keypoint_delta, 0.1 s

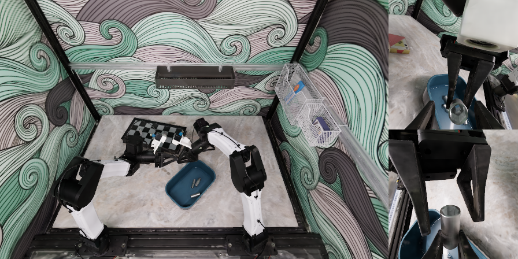R -64 760 460, -77 58 -26, 2 42 91, 19. L -91 746 469, 98 17 12, 20 -57 -80, 49. Camera 909, 0 76 65, 100 -1 0

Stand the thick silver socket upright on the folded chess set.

R501501500500508517499492483 L496494498501496496500501504
